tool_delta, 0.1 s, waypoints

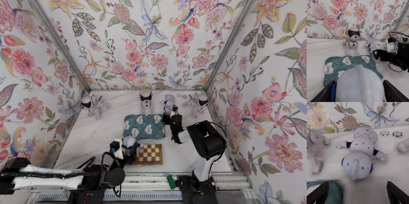R 130 732 487, -6 35 94, 99 13 2, 95. L -131 592 214, 27 15 95, 95 -19 -24, 77. Camera 796, 0 77 64, 100 0 0

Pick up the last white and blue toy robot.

R500500500501500500501 L485498503500499500460
